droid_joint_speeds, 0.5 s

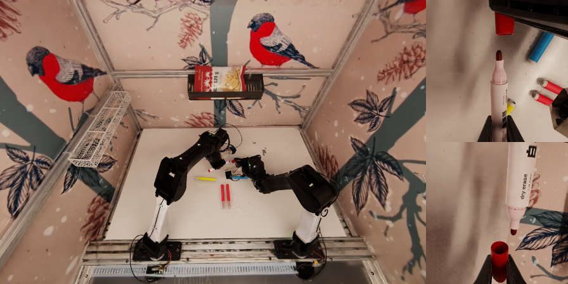R joints 29 107 42 42 0 -90, 418 -70 72, 80 44 -41, 35 20 91, 15. L joints -34 125 110 -66 5 28, 373 37 87, 7 -15 -99, -88 -47 1, 15. Camera -118 64 881, 64 0 -77, -1 -100 0

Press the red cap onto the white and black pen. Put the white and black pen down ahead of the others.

[0.00, 0.01, 0.00, 0.02, -0.01, -0.01, 1.00, 0.00, 0.00, 0.00, 0.00, 0.00, 0.00, 1.00]
